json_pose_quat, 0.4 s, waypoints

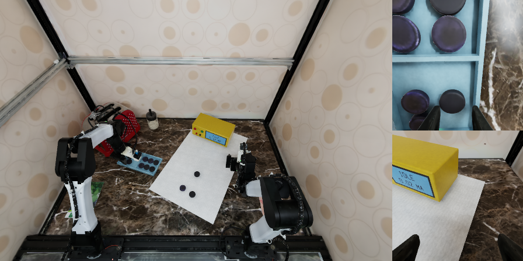R 389 -310 88, 90 -8 -42, -7 -100 4, 94. L 401 289 31, -6 -11 -99, -95 33 3, 37. Camera -115 -70 845, 67 -2 -74, -1 -100 2
{"right": {"position": [0.389, -0.310, 0.088], "rotation": [0.036, 0.843, -0.021, 0.536], "gripper": 0.094}, "left": {"position": [0.401, 0.289, 0.031], "rotation": [0.057, 0.580, -0.812, 0.025], "gripper": 0.037}}

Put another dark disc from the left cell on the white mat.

{"right": {"position": [0.389, -0.310, 0.089]}, "left": {"position": [0.402, 0.286, 0.028], "rotation": [0.064, 0.584, -0.809, 0.032]}}
